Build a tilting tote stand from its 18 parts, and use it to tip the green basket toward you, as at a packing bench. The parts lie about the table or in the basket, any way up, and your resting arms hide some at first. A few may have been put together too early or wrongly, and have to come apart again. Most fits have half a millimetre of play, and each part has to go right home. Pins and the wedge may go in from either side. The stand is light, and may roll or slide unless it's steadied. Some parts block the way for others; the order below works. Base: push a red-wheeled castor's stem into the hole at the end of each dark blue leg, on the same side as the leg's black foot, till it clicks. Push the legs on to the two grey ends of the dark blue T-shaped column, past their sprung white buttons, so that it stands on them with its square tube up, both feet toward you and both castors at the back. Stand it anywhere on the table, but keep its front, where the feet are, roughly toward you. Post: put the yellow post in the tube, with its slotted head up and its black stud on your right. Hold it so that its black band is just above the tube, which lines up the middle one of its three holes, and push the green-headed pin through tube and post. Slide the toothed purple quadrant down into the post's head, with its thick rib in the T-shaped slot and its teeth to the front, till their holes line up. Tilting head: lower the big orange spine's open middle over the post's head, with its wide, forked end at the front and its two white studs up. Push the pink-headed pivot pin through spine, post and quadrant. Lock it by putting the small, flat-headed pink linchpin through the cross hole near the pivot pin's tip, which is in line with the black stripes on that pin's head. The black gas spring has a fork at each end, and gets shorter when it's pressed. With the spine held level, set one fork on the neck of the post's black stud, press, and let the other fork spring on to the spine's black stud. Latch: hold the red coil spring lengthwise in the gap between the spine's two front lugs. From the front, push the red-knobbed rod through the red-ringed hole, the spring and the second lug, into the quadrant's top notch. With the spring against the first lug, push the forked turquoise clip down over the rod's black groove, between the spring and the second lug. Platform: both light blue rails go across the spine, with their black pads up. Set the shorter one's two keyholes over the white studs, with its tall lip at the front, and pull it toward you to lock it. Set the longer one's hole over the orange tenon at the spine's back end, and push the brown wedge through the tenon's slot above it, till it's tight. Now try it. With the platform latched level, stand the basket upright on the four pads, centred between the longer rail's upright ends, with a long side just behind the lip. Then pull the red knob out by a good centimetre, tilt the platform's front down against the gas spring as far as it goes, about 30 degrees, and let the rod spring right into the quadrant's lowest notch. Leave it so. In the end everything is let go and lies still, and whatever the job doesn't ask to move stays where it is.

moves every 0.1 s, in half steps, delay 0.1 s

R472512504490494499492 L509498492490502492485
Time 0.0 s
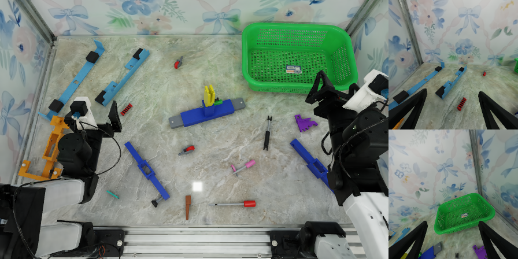C567 R586637340513509599592535484093 L431672345502510600600499498093

R444522509478486499492 L515496483480504484485
R438524510476484499495 L517490482478504480492
R437522513472486496491 L520494483474504476484
R436524511471488495492 L522514482462504474484
R447522510472490494500 L517522482464504476492
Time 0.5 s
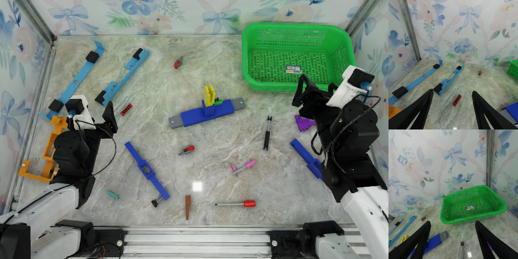C567 R574641342502522598594533491079 L433669343504517598600491498067

R446528508471490492491 L521522477462502474495
R443530507469490491491 L525522475460502473495
R446524508474490493495 L524516478465502477500
R443526507473490491492 L524512474465500477500
R441528508472488489492 L527516467462498477500
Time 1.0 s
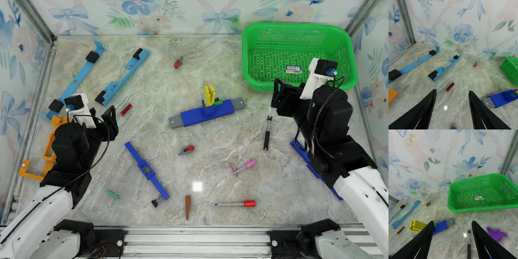C567 R560647344492539592596527497067 L436671339508536593597477501059

R448522507475490490500 L525514468467498478500
R443524507474488488492 L524514464466494479500
R440526507473488486492 L527518460463492478500
R448522507476490489495 L523512465468492482500
R445526506474488485491 L522512460467488485500
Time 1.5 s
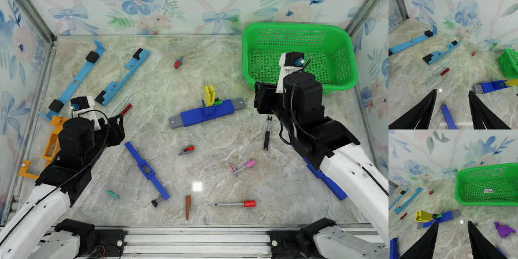C567 R547652346485555582598521504053 L443675333513554583594467507059

R442530506472486485492 L522518453464484487500
R449522506477488486500 L520514460469486489500
R444526504475486483493 L517520456467480492500
R439532500471484480493 L518530453462476496500
R446524503478486483500 L517526459466480498500
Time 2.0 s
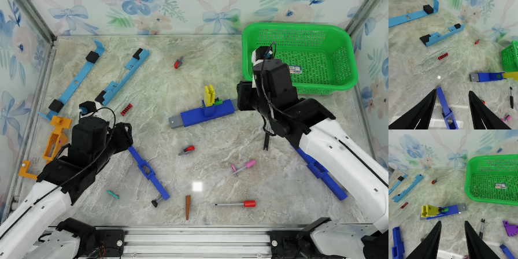C567 R533657348482570569598514512039 L450679325514571569591463519059

R443532500476482480500 L513528457466476502500
R442536498472480478500 L511530453465470505500
R446526501477482482500 L508524460471472506500
R440532498475480478500 L511526453471470511500
R439538493472478475500 L510528449472466515500
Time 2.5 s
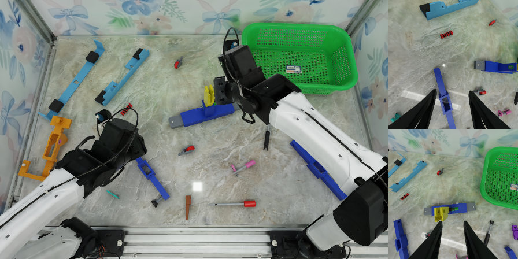C567 R521662351482579559598508520039 L456685317508583555589470533059

R447530495477480479500 L507522455477470517500
R474526488482486483500 L506524454480468522500
R502520480487492487500 L501524452485466526500
R506506487493496493500 L502522454489466528500
R501502494495496496500 L492512468494474520500
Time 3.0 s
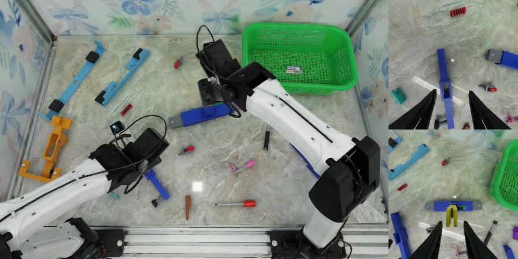C567 R514666350485586549596502527039 L464691308493590542587484547059

R500500496498496497500 L484504475498476520500
L486502478503478520500
L492504479502482522500
L492504479504484521500
L485500483503486520500
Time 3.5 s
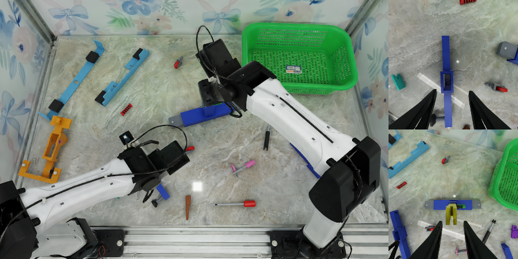C567 R514666350485586548596501528039 L467695303482590539583493555059

R498504501 L484496486504488518500
R498504501 L484496486503488520500
L487498487503490520500
L485496488502490518500
L480494491502492515500
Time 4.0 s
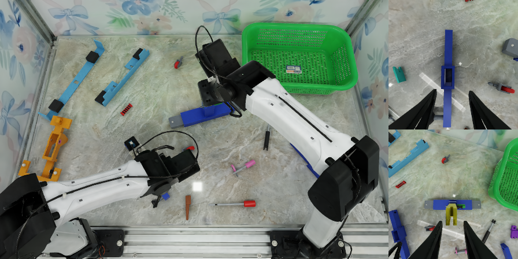C567 R514666350486587548596500529039 L469697300475589538580497560059

L478490495502494515500
L477488498501496513500
L477488498501498513500
L479490497501498513500
L479490497501498513500
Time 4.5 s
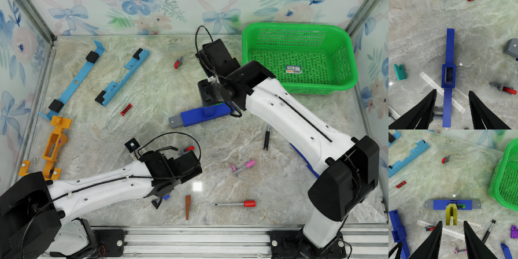C567 R514666350485587548596500529039 L469697300473589538579498561059

L482492497502498511500
L485494498501500509500
L489496497
L494498499
hold
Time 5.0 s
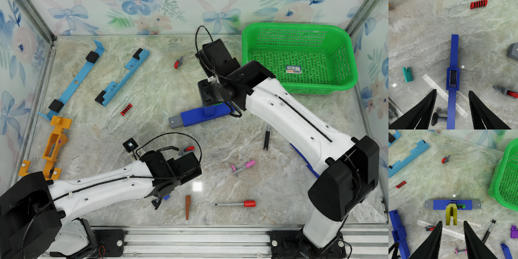C567 R514666350485587548596500529039 L466696300468587539579501562059

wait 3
R496512505
R494522509
R491530513
R490536511
R494530506
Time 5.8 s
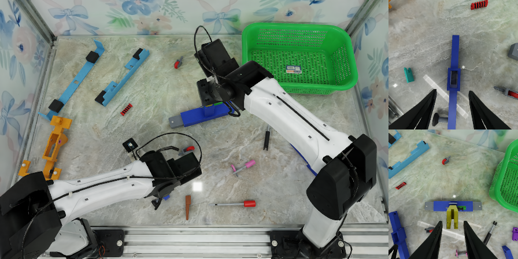C567 R513667351485586548596501529039 L466696300468587539579502562059

R499528506
R501528506499502498500
R503532508
R504536510
R505536508
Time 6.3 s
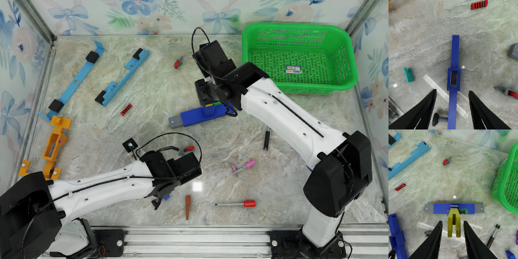C567 R512670353484586549596501529039 L466696300468587539579502562059

R506530506
R508524502
R508520502
R510520501
R510520501
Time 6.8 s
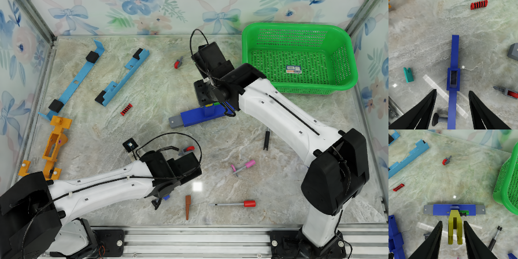C567 R511671353484586549596501529039 L466696300468587539579501562059

R509520499
R507516500
R503508501
R501504502
hold
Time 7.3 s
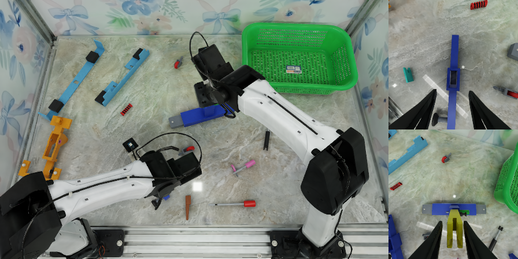C567 R511674353485587548596500529039 L466696300468587539579501562059

hold
hold
hold
R503500501500502500461
R503500501500502500461
R503500501500500500479
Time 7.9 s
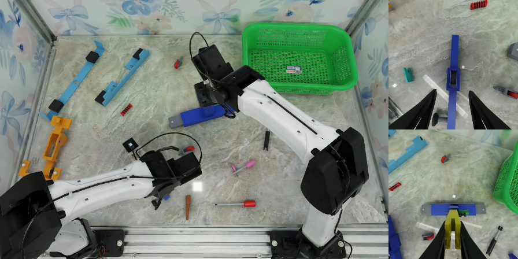C567 R512674353486587548596500529022 L466696300468587539579501562059

R500500500500500500479
R499500498500500500479
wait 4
R496482498
R494466494
R479464485500508500490
R465462475500518500490
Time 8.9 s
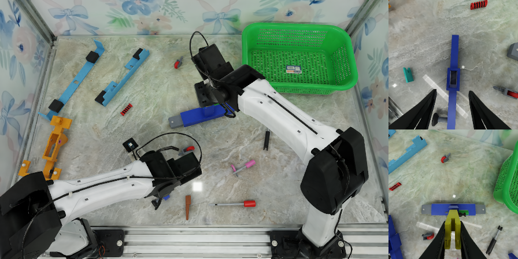C567 R512674353486587547596500528022 L466696300468587539579501562059

R454464468503522501490
R447466465504522502490
R454468472505518504490
R466474483506516506490
R480478494507514503490
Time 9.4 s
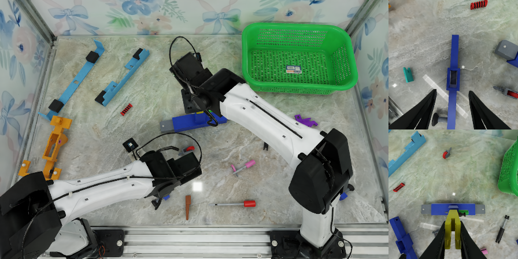C567 R503673346493588546599499517022 L466696300468587539579501562059

R485482498508512502490
R487482501508510502490
R488488503508506502490
R489494505507504503490
R489500505507502503490
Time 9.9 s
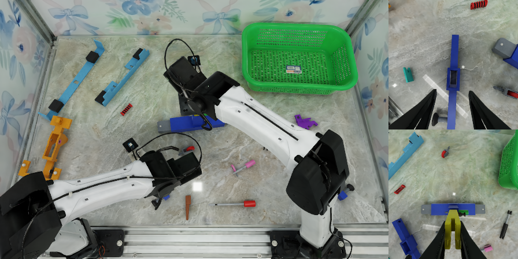C567 R503674345495588547599499512022 L466696300468587539579501562059

R489502505507502503490
R490502506506502501490
R490500506506502501490
R490500506506502501490
R490500506506502501490
R490500506506502501490
R490500506506502501490
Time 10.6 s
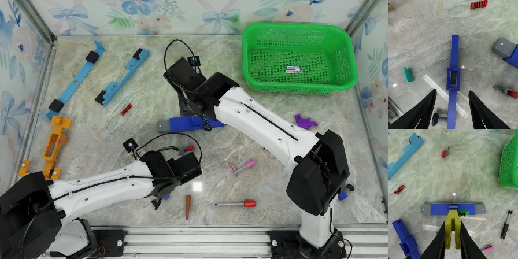C567 R502674345495588548599500512022 L466696300468587539579501562059

R492500505
R494500506
R496500505
R499500506
R498500504
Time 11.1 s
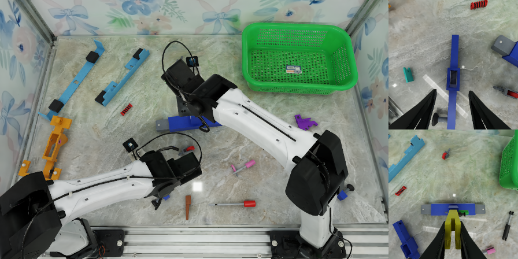C567 R501674346495587549599500512022 L466696300468587539579501562059

R499500506
R498500504
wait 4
R501500502500500500514
R501500502500500500514
R501500502500500500512
R509494492
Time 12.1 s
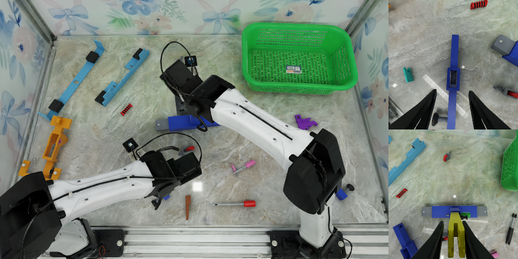C567 R500675347494586551599500511034 L466696300468587539579501562059

R511486488
R511486488
R511486488
R509484492
R506484494
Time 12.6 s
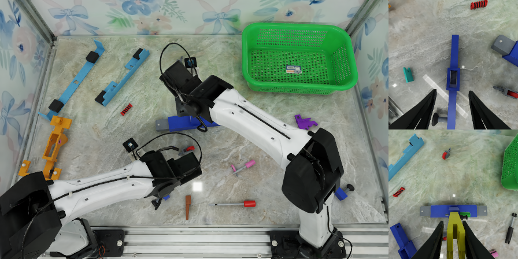C567 R501676346496587549599498511034 L466696300468587539579501562058

R502482496
R499484498
R498492501
hold
hold
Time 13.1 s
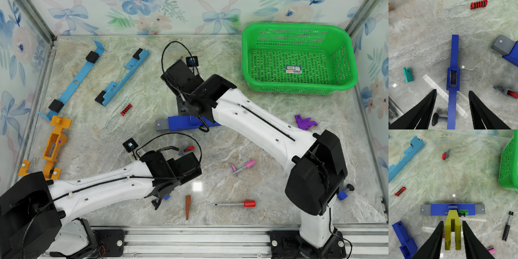C567 R501674346495587550599499511034 L466696300468587539579501562058

R496502500
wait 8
L499500498
hold
hold
hold
hold
L493522504500500500495
L492538510499500498495
L489546512
L490546514
L492544514
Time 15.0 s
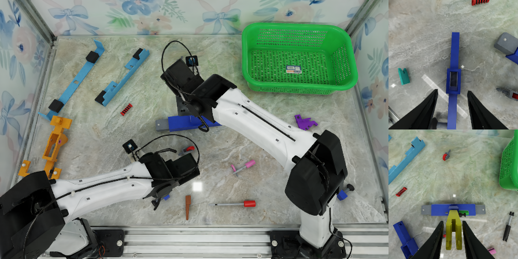C567 R501674346495587550599500511034 L465700301470587539579500561054

L493542511
L492536510
L493528507
L493526507
L490526506
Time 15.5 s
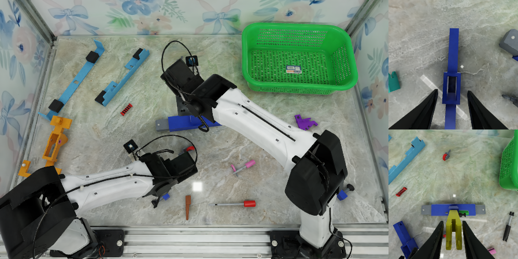C567 R501674346495587550599500511034 L465704302471587539579499561054

L487530506
L485530507
L487526506
L490520504
L491514501
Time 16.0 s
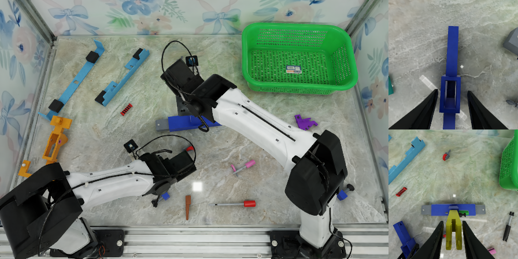C567 R501674346495587550599500511034 L464707303471587539579499561054

L490514499
L488514500
L487514499
L490512499
L494506499
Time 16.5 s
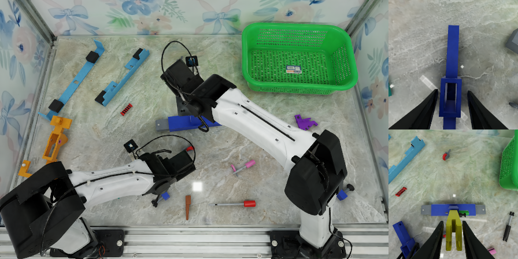C567 R501674346495587550599500511034 L463709303470587539579500561054

hold
hold
hold
L500500500500500500460
L500500500500500500460
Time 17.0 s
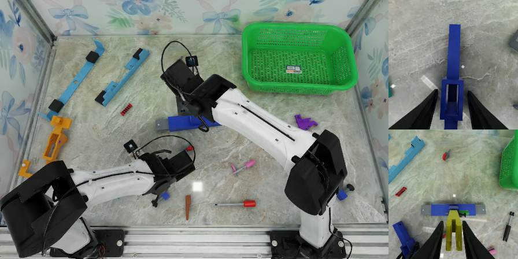C567 R501674346495587550599500511034 L463709304470587538579501561044

L500500500500500500466
L500500500500500500471
L500500500500500500471
L500500500500500500471
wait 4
R504472488
R507444477
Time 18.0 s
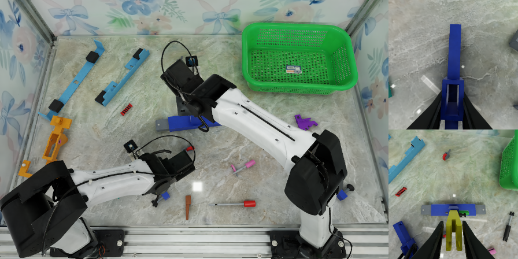C567 R501674346495587550599500511034 L463709303470587538579501561030

R518428461494490499505
R528422447490480495505
R540428432484468493508
R546430426481458493506
R544450427478452495505
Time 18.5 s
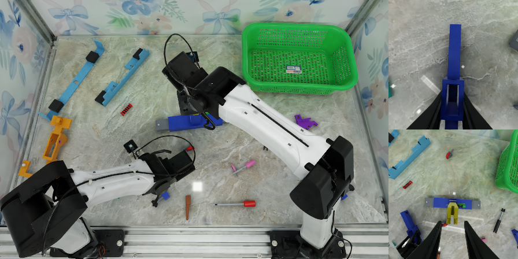C567 R503664341492589545598499520043 L463709303470587538579501561030

R540470432478448495500
R531488443476446496500
R522502448476444496500
R517510452477442498500
R514510454479442501500
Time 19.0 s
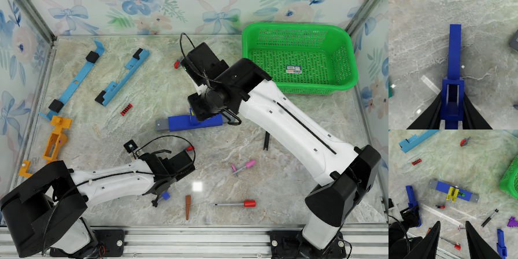C567 R508660333482594530588502547046 L463709303470587538579501561030

R512512455480442506500
R511514453481442507500
R511516453483442511500
R508518453483442515500
R508518453486442518500
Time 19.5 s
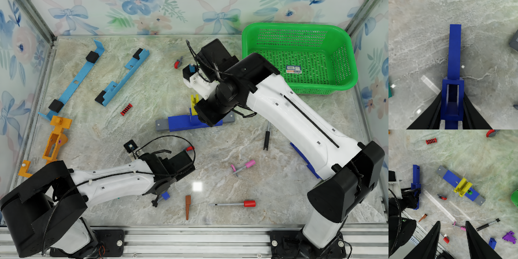C567 R510664329473595513569510572046 L463709303470587538579501561030

R504514453488442522500
R500512455493442526500
R498508459496442531500
R494508461498444534500
R495504465498446539500
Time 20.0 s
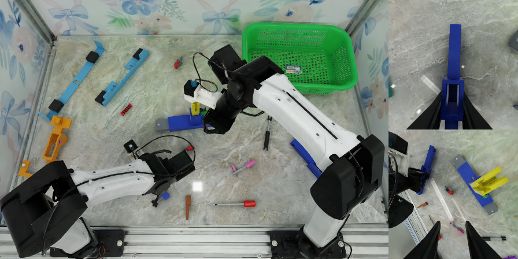C567 R512671325462592496543522588046 L463709303470587538579501561030

R492502465500448542500
R490504466501450544500
R489506467504452545500
R487506468505454546500
R486508471506456548500
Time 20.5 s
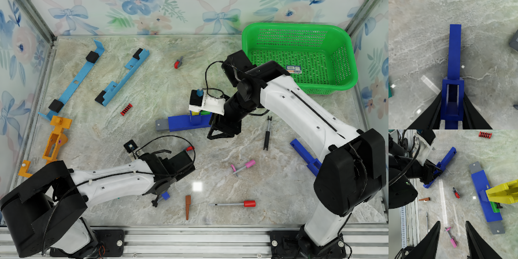C567 R512676322445582483509526596046 L463709303470587538579501561030

R486512471507458550500
R485524472507460550500
R485536472508462551500
R477554479509468549500
R474560485510472546500
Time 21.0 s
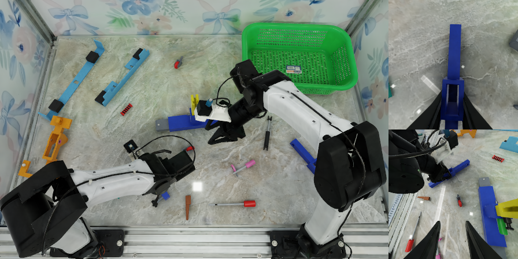C567 R511682321432569476484518597046 L463709303470587538579501561030

R470558490509476541500
R478532490507484533500
R481522493505488530500
R481514493503490527500
R483520492499490524500
